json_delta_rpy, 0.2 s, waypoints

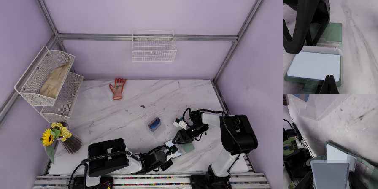R 205 -152 42, -27 74 -61, 20 -58 -79, 55. L 136 -113 25, 40 -74 -54, -89 -46 -2, 0. Camera -114 67 889, 63 -2 -78, -1 -100 1

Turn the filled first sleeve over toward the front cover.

{"right": {"position": {"x": 0.0, "y": -5.5, "z": -4.9}, "rotation": {"roll": -2.1, "pitch": -0.5, "yaw": 0.9}, "grip": 0.55}, "left": {"position": {"x": 2.6, "y": -6.5, "z": 29.7}, "rotation": {"roll": -5.7, "pitch": -1.9, "yaw": 0.1}}}
